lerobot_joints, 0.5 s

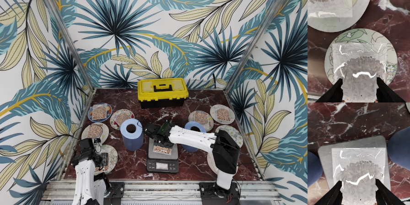R joints 59 108 82 -59 18 70, 235 -13 80, 30 -9 -95, -20 -98 3, 60. L joints 25 46 22 -50 4 16, 143 355 30, 27 5 -96, 14 -99 -1, 60. Camera -97 54 880, 62 -1 -78, 0 -100 1
{"right_j1.pos": 59.2, "right_j2.pos": 108.0, "right_j3.pos": 81.9, "right_j4.pos": -58.6, "right_j5.pos": 18.3, "right_j6.pos": 69.7, "right_grip.pos": 63, "left_j1.pos": 24.9, "left_j2.pos": 45.8, "left_j3.pos": 21.9, "left_j4.pos": -49.6, "left_j5.pos": 4.2, "left_j6.pos": 15.7, "left_grip.pos": 63}

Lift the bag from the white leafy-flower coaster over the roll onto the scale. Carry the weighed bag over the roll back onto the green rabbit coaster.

{"right_j1.pos": 59.5, "right_j2.pos": 108.8, "right_j3.pos": 79.3, "right_j4.pos": -54.8, "right_j5.pos": 19.6, "right_j6.pos": 70.0, "right_grip.pos": 48, "left_j1.pos": 25.6, "left_j2.pos": 46.1, "left_j3.pos": 19.1, "left_j4.pos": -43.3, "left_j5.pos": 6.6, "left_j6.pos": 16.7, "left_grip.pos": 48}
